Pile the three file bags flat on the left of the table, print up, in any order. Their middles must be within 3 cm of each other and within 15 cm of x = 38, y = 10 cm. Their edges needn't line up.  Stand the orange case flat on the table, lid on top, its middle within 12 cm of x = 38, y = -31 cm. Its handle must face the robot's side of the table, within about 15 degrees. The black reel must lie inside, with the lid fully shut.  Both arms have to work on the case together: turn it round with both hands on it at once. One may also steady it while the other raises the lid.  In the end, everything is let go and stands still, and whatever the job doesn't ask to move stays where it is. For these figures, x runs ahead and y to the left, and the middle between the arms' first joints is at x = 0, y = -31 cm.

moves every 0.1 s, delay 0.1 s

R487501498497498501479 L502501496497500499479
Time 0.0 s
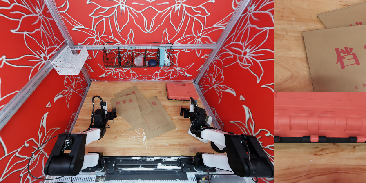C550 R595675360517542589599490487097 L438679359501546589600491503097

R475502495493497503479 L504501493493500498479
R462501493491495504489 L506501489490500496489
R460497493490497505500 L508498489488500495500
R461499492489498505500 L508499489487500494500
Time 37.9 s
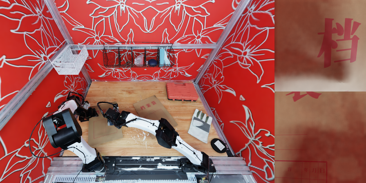C550 R450691342466584542593525527075 L408687344525596515591472529077

R481491500504499511500 L503506508506502497500
R486490502504500509500 L498503509506501499500
R495489503502500507500 L491497507506500500500
R502490502500499505500 L487494504505500500500
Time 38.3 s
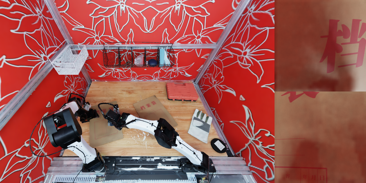C550 R449692343464581546593527526075 L408691345524595518592472527077

R504491499499499504500 L488494502504501499500
R506480500499499503500 L488482501504501499500
R510469501 L489470502504502499500
R509469500 L492469504504502499500
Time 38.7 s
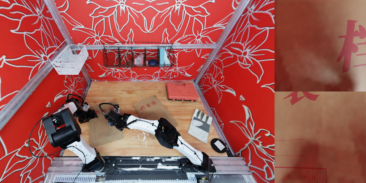C550 R450692343462580547592528526075 L404690344524595518592472528077

R506470499 L495474505504502499500
R500470498499498503500 L500481502503501498500
R496469496500497504500 L501484501503501498500
R496469496500497504500 L500484503504501499500
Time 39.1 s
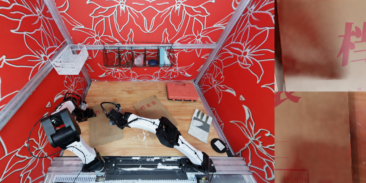C550 R453692344465582546593526525075 L403687344524595517592472528077

R496469496500497504500 L499484504504501499500
R494469497501498505500 L499485505504501499500
R491470500502498507500 L499487504504500499500
R490472502503499507500 L501492502
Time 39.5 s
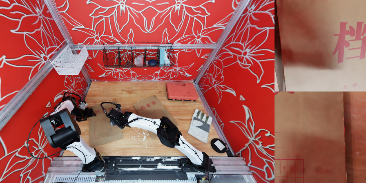C550 R454690343465583543593526526075 L403684345525595520592470526077

R491480503503499506500 L501497500
R492490503502500504500
R494498502502500503500
R495500502
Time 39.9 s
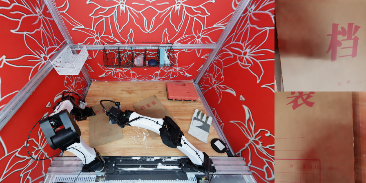C550 R452684343461581544592529527075 L403683345526594521592469526077

R497502501
R499504500
R501505500
R501506499
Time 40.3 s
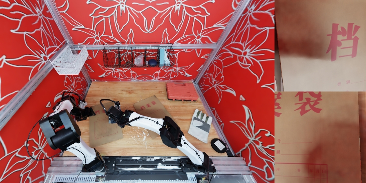C550 R451683344459579545591531527075 L403683345526594521592469526077

R502506499
R502506499
R503506499
R503506499
R503505500
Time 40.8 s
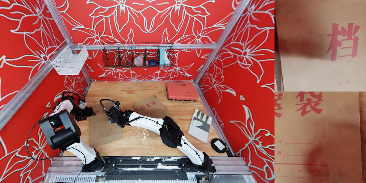C550 R451684344460580545591531527075 L403683345526594521592469526077

R501503500
hold
hold
R511500503 L511500501
R522499506 L522499502
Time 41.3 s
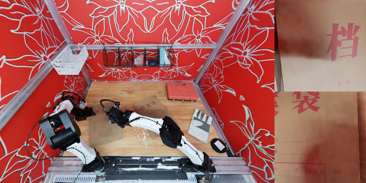C550 R452685343460580545591530527075 L403683345526594521592469526077

R534495508501499500500 L535498502500498500500
R538480514503498503500 L545495502
R535469518505497507500 L546492503501496501500
R519467514505497509500 L531493503501495502500
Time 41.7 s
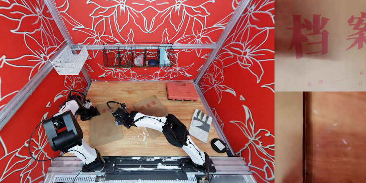C550 R468689345466583544594524526075 L416682346527594520592468524077

R517473511504496509500 L530496503500493502500
R521481509503495507500 L532497503499493502500
R531486508502495505500 L538498502499493502500
R523484509502496505500 L530497501500495502500
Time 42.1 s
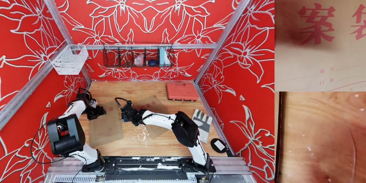C550 R478687348463581545592526528075 L428681347527594520591468527077

R522480511503496506500 L528497501500493502500
R523480509503495507500 L530498502500493502500
R531484508503494506500 L537498502500493503500
R522484508502495506500 L530498502501494502500
